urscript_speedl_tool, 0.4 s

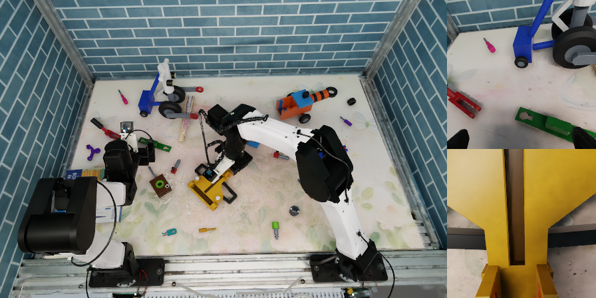R 13 798 401, -9 99 -8, -71 -1 70, 34. L -297 753 482, -9 40 91, 99 11 5, 92. Camera 833, -1 86 51, 100 1 0

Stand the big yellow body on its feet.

speedl(in_tool([-0.005, 0.005, 0.022, 0.00, 0.01, -0.09]), a=5) # right
rq_move(201) # right
speedl(in_tool([0.000, 0.000, 0.000, 0.00, 0.00, 0.00]), a=5) # left
rq_move(0) # left
